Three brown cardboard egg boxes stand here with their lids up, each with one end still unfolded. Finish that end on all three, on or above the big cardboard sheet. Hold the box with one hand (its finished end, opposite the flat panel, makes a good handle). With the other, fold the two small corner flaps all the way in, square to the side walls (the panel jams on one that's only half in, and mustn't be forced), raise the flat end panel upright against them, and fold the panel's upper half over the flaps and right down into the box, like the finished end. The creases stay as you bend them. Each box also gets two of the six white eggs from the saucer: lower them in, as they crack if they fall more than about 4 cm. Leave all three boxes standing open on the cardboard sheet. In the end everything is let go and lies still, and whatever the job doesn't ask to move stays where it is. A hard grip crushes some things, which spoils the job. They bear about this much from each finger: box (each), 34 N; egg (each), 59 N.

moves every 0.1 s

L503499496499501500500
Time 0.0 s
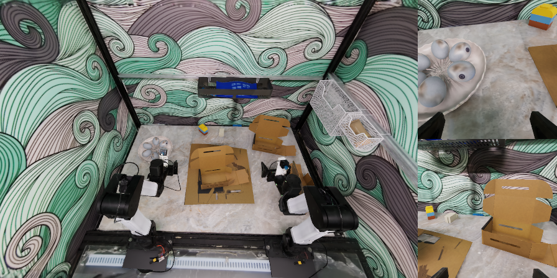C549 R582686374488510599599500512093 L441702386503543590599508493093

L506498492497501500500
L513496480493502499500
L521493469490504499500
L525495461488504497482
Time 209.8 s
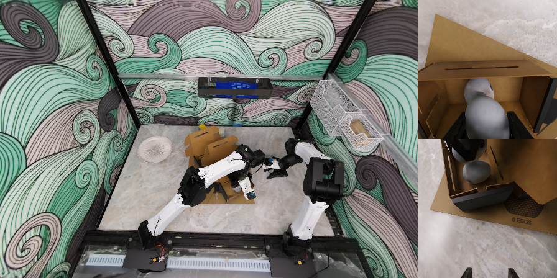C549 R577701362443582495485496599040 L536699346495600498409495459043

L501500501501500500504
L501500501500500500490
L498500499500500501493
L495500498500500501493
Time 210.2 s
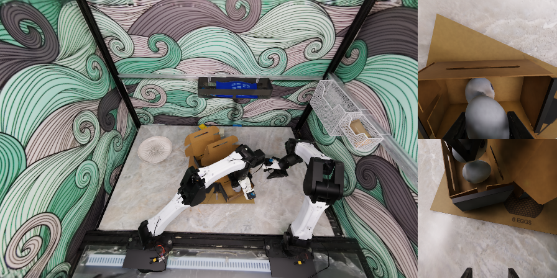C549 R577701362443582495485496599040 L536699347495600498409495459043

L488501494498500503493
L482501491497500505490
L482504491497500506490
L483509492496500507490
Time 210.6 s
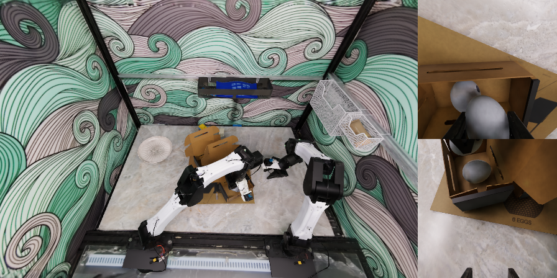C549 R577701362443582495485496599040 L531700344491599495409490459043

L488515494496500507504
L491520496496500507500
L493521497496500506490
L492525497496500507490
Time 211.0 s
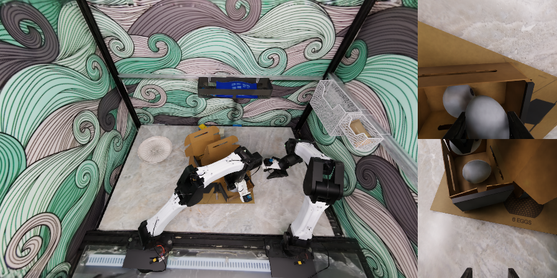C549 R577701362443582495485496599040 L530701343489599494409487459043

L493525497496500507490
L494524498496500507504
L494523498496500506514
L494522498497500506510
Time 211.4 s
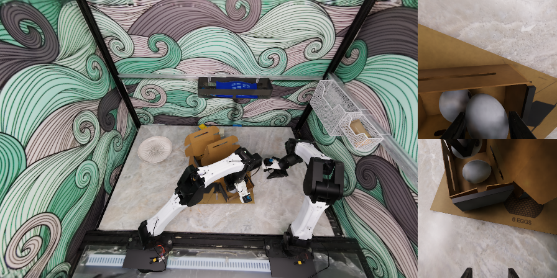C549 R577701362443582495485496599040 L530702343488599494410486460051

L495520498497500506506
L494520498497500506500
L494519498497500506500
L494517498497500505500
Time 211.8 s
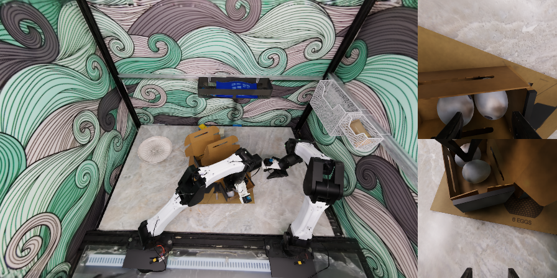C549 R577701362443582495485496599040 L530704343486599493410484460054

L495513498498500504500
L496506499
L497504499
L498495499500500500500
L500487498501500498500
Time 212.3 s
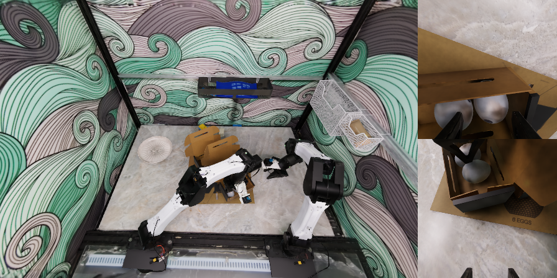C549 R577701362443582495485496599040 L529705343485599492410483460054

R496500498500499500500 L496476494502501497500
R491501496500497500500 L492465489503502495500
R480503492499494500500 L482460481503502496500
R472505489498491500500 L475455476503503496500
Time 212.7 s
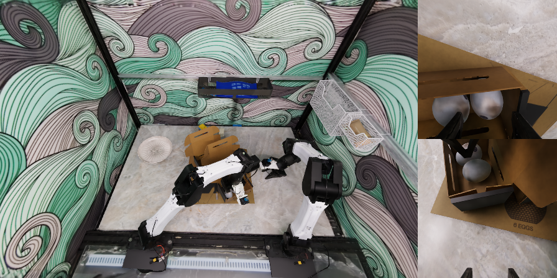C549 R573701361444582493481496598040 L525702340484598492410482460053

R472506488498491500500 L475459477502502497500
R475507487497492500500 L475467476501503499500
R477508487497493500500 L474476475500503500500
R476508487497492500500 L468480471499503502500
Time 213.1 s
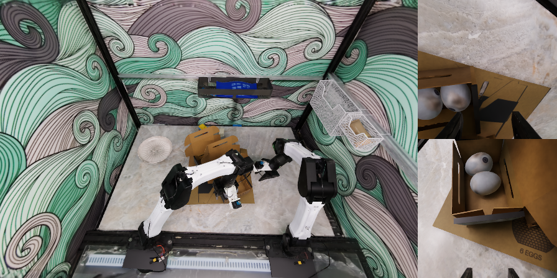C549 R564702358445582486470497595040 L514696333480597490411478461053

R481508489497494500500 L477480477500503500500
R484508489497495500500 L479478478501503499500
R485507489497496500500 L476478477500503500500
R488507490498497500500 L477481479500503500500
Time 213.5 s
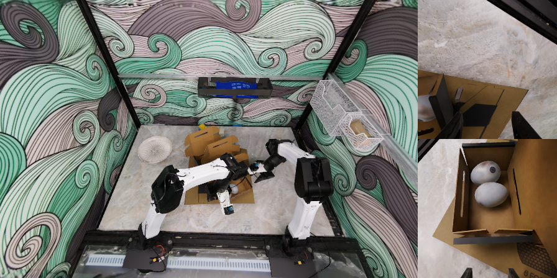C549 R558703356446582481463498593040 L505694326476596488411473463053

R489506491498497500500 L483481483501503499500
R491506492498498500500 L486483486501502499500
R493505493 L490485488
R494505493498499500500 L494486491
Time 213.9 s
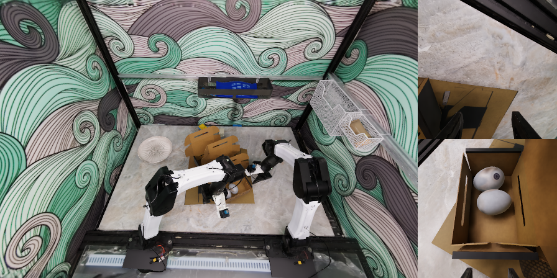C549 R555703355447582478460498592040 L501693323475596487411472464053

R497505494 L498486494501502498500
R498504495 L498486494501502498500
R499504496 L498486495501502498500
R499504496 L498486495501502498500
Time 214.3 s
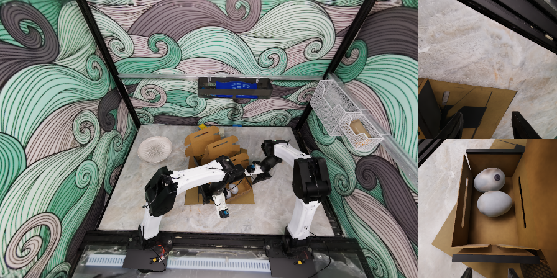C549 R555704355447582478460498591040 L501692323475596487411472464053

R503503497 L498488495
R507502499499503500500 L499491497
R517499503500507500500 L500496499
R524497505501510500500
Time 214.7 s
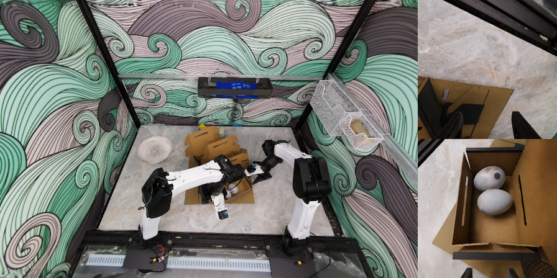C549 R556704355447582479462499592040 L500689322476596488410473465053

R525496506501510500500 L502500501
R522494506502509500500 L502501501
R517492505503507500500 L502501501
R516491505504506500500 L502501501
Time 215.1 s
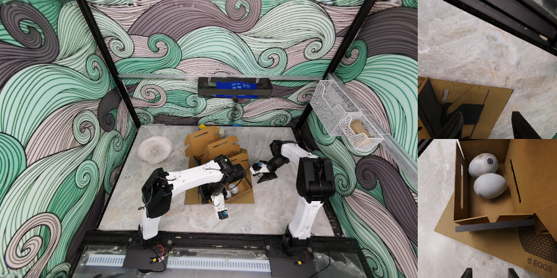C549 R563704357445582483470500595040 L500689322476596488410473465053

R514490504504505500500 L502501501
R513490504504505500500 L502501501
R511490503504504500500
R510491503504504500500
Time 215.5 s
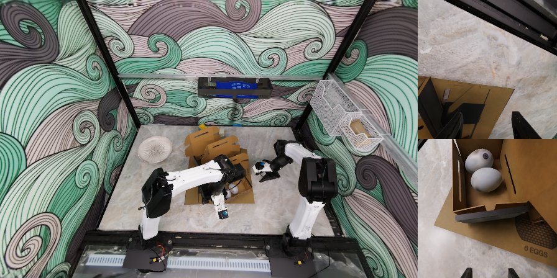C549 R566703358444582486474499597040 L501689322476596488410473465053

R510490504504504500500
R510490504504504500500
R508491503504503500500
R505491502504502500500
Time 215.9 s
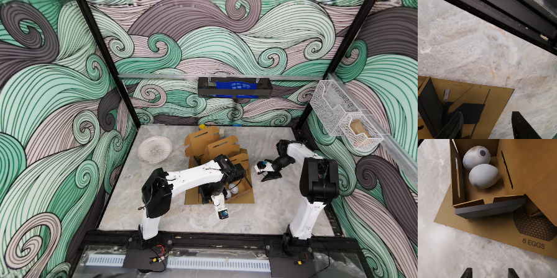C549 R569703359444582488477498597040 L501689322476596488410473465053

R503491502504502500500
R503491502503501500500
R503492501503501500500
R503492501503501500500
R502493501503501500500
R501495500
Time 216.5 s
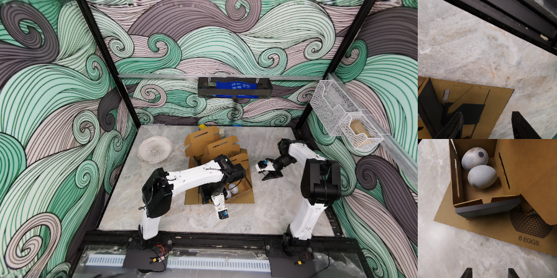C549 R569701359444583491478495597040 L501689322476596488410473466053

hold
hold
R500503499
R500502500
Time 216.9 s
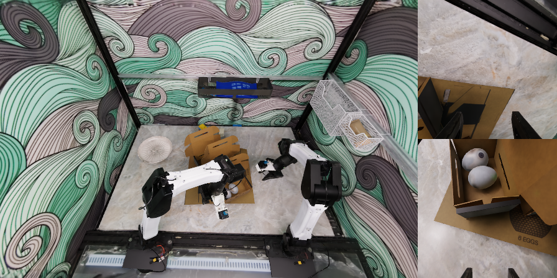C549 R569701359444583492478495597040 L501689322476596488410473466053

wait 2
L500502501501499498500
L500504502502499496500
R496502498499499500500 L499509505505499490500
R492504497499498500500 L497513507507498485500
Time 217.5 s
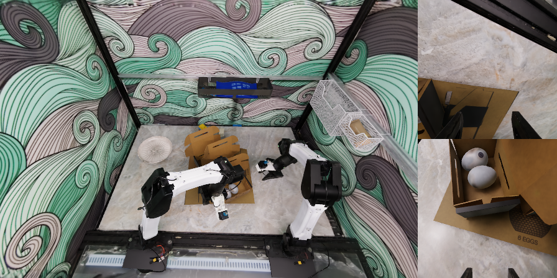C549 R569701359444583492478495597040 L501693322479597490409476465053

R481507492497494500500 L499513511510498478500
R472509489496491500500 L505512516513497473500
R465510487496489500500 L509514519514497471500
R466512486495490500500 L513516520514497470500
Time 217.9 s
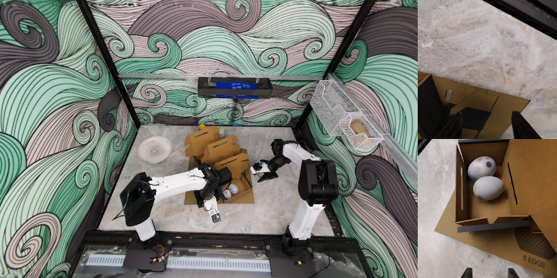C549 R561702356445583485469496595040 L498698323498600500407498462053

R474511488495492500500 L517517521513497471500
R480509491496494500500 L520516522511498473500
R486507493497496500500 L526514523508498480500
R490505495497497501500 L528511522505499486500
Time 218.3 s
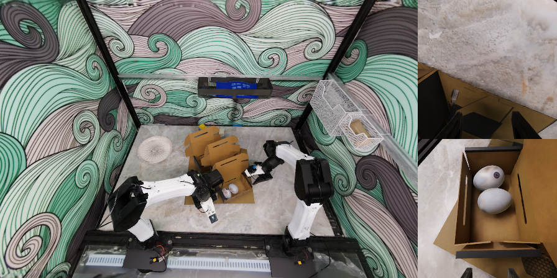C549 R556703354447582480463498593040 L500705328515599508410517461053

R493505496497498501500 L525506518503499490500
R495505497 L521507514501500494500
R495504497 L520502514500500495500
R495503497 L518499513500499495500
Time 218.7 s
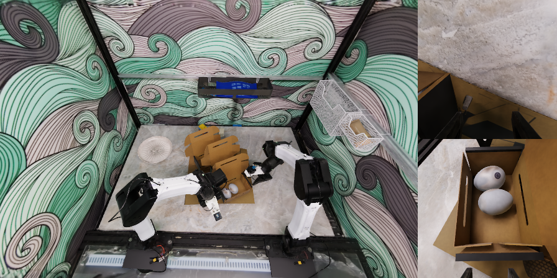C549 R555704354447582480462499593040 L505709331518598508410519462053

R495503497 L515498511500499495500
R496503497 L512498508500499496500
R497501498 L511497508501499496500
L512497508501500496500
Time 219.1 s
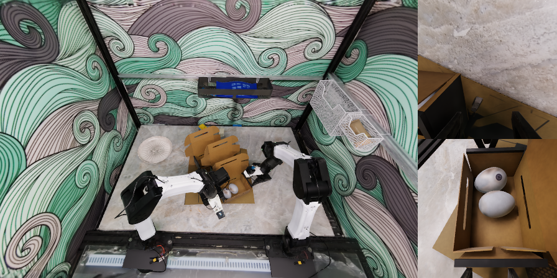C549 R554705353446582478462500592040 L508709332518598508410520462053

L512497507501500496500
L512497507500500496500
L510497506500500496500
L509497505500500497500
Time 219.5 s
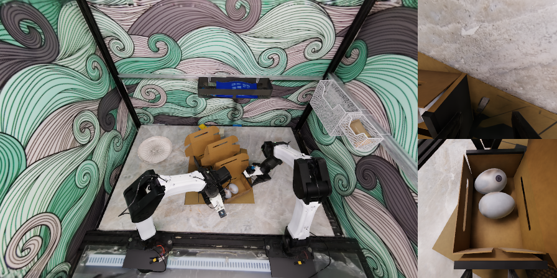C549 R554705353446581478462500592040 L510709334519598508410520462053

L507497504500500497500
L507497504500500496500
L506497503501499496500
L506497503501499496500
L506497503501499496500
L506497504501500496500
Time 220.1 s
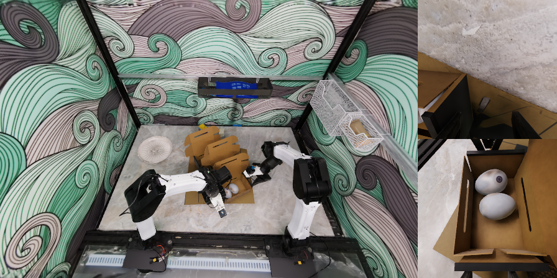C549 R554705353446581478462500592040 L510709334518598508410520462053

L506497503501500496500
L505497503500500497500
L504498502
L502498502
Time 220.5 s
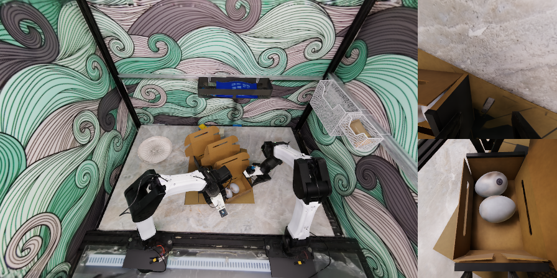C549 R554705353446581478462500592040 L511709334521597508410522462053

L501499501
hold
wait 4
L502499502
L503499503
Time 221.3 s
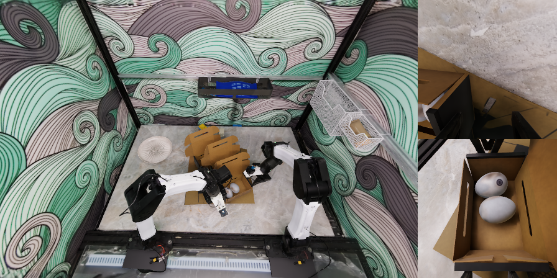C549 R554705353446581477462500592040 L512708334522597508410523462053

L504499503
L503502502
L503502501
L502502501
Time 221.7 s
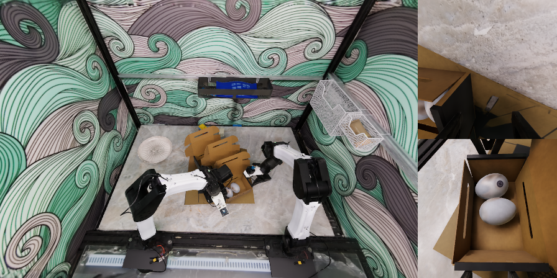C549 R554705353446581477462500592040 L512708335521597508410523462053

R502500502501501500500 L501502500
R504499503 L499502500
R513494505503505500500 L492499496502500499500
R522488508505509500500 L485495492503499497500
R532478510508512500500 L474484486505499494500
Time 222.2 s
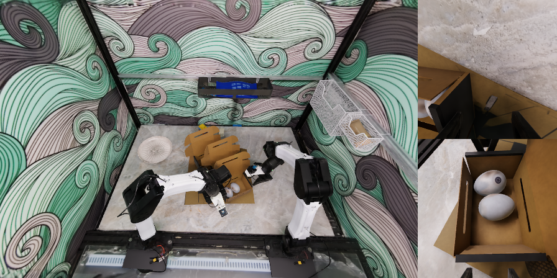C549 R557704354445581481466499594040 L511707334524597510411526462053

R537469510512514500500 L466475481506499492500
R528472507511511499500 L468475482506499493500
R518481502508506499500 L474482486504499495500
R510491500504504499500 L479493489502499498500
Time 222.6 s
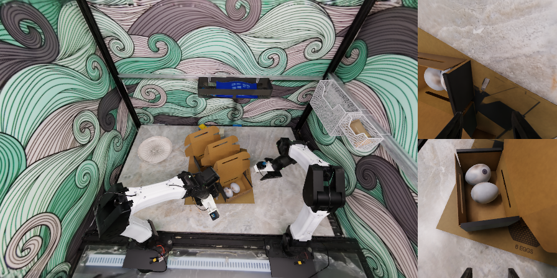C549 R566696357444583495476489596040 L504697330535592517415539464053

R507496498502503499500 L480500489500499500500
R507496499502502499500 L482502490
R507494500503503499500 L484500491500499501500
R507494500503502499500 L486503492
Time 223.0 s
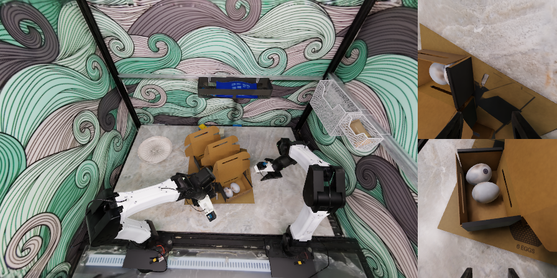C549 R566696357444583495476490597040 L502694329538590519417543465053

R506494500503502499500 L484505490499500502500
R505495500502502499500 L484505490
R505495500 L483504490499499502500
R505495500 L485504491
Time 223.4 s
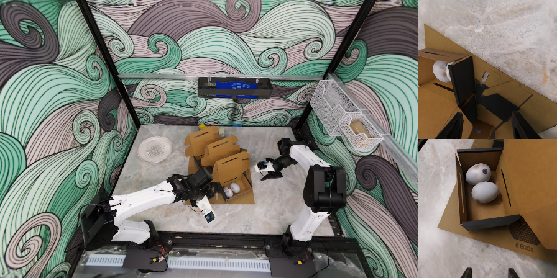C549 R566695357444583496477489597040 L500692328541589521418546466053

R504496500 L485507491498499503500
R503498499 L487509492498499504500
R502501499 L487511493497499505500
R501502499 L488510493497499505500
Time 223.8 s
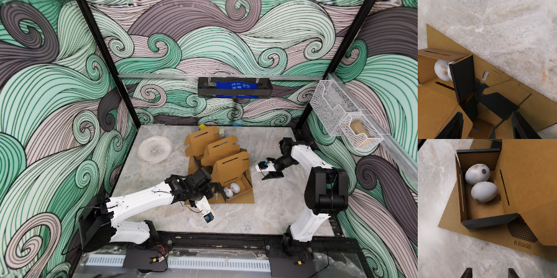C549 R567694357444583498478488597040 L500692328541589521418546466053

L488510493498500505500
L489509494498500504500
L492505496499499503500
L496502499
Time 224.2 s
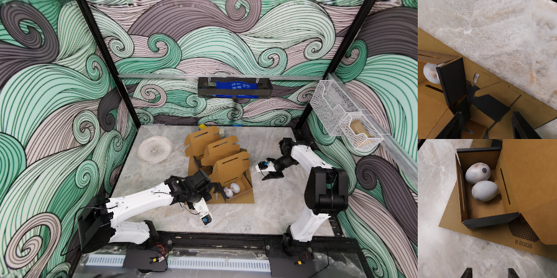C549 R567695356445583498478488597040 L497694326538591519417542465053

hold
hold
hold
hold
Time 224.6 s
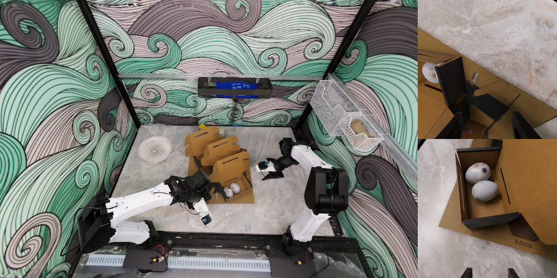C549 R567695356445583498478488597040 L497694326537591520417542465053

hold
hold
hold
hold
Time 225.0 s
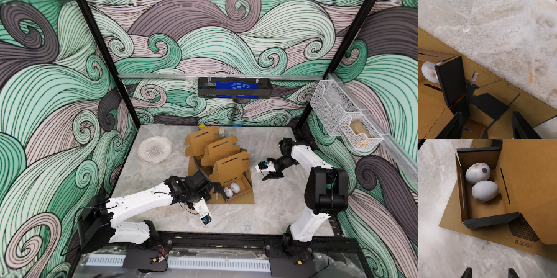C549 R567695356445583498478488597040 L497694326537591520417542464053

hold
hold
hold
hold
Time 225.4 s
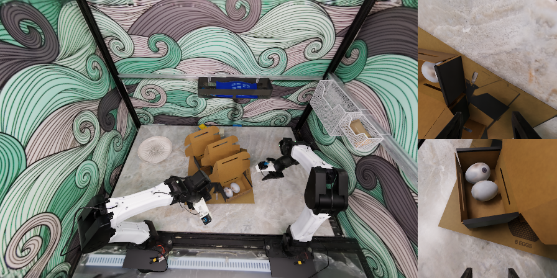C549 R567695357445583498478488597040 L497694326537591520417542464053

hold
hold
hold
hold
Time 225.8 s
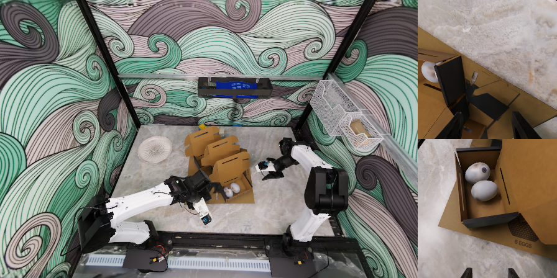C549 R567695357445583498478488597040 L497694326537591520417542464053

done
